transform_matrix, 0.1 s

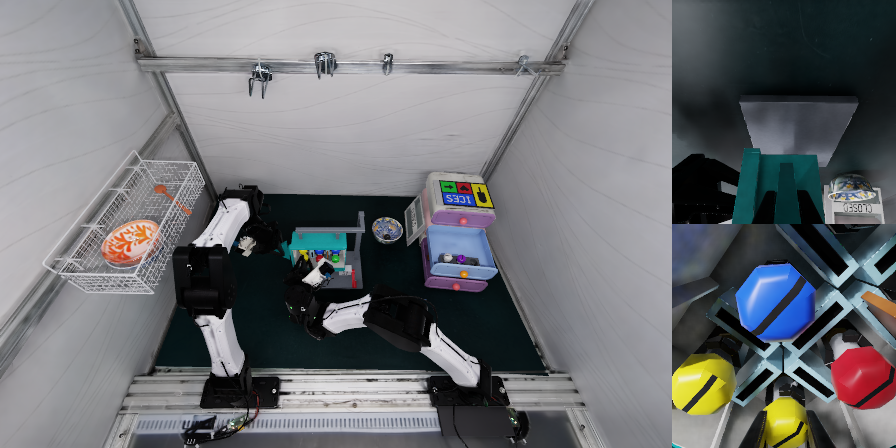R 344 152 127, 100 1 -2, -1 -67 -75, 24. L 366 227 144, -1 -42 -91, 100 0 -1, 10. Camera -125 64 865, 64 -2 -76, -1 -100 1
right matrix: 0.021 -0.013 1.000 0.344 -0.745 -0.667 0.007 0.152 0.667 -0.745 -0.023 0.127; gripper: 0.024
left matrix: -0.006 1.000 -0.010 0.366 0.907 0.001 -0.422 0.227 -0.422 -0.012 -0.907 0.144; gripper: 0.010

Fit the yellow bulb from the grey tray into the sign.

right matrix: 0.028 -0.017 0.999 0.340 -0.733 -0.680 0.009 0.151 0.679 -0.733 -0.032 0.126; gripper: 0.013
left matrix: -0.012 1.000 -0.017 0.366 0.907 0.004 -0.421 0.227 -0.421 -0.021 -0.907 0.144; gripper: 0.000
